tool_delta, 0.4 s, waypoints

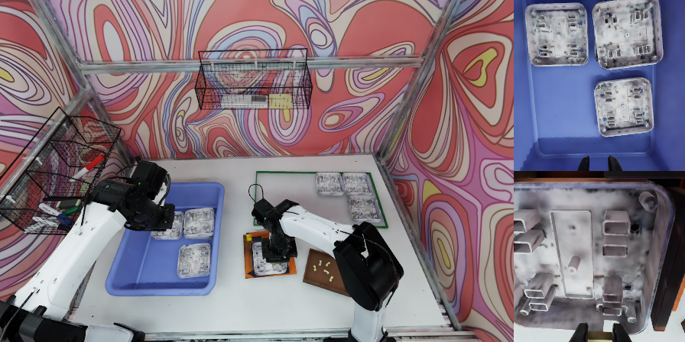R 42 814 337, -5 99 -10, 100 5 5, 15. L -277 644 381, 0 95 31, 100 0 -2, 13. Camera 873, -2 75 66, 100 3 0

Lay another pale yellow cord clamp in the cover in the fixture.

R498503500498500497496 L502498492501503499499
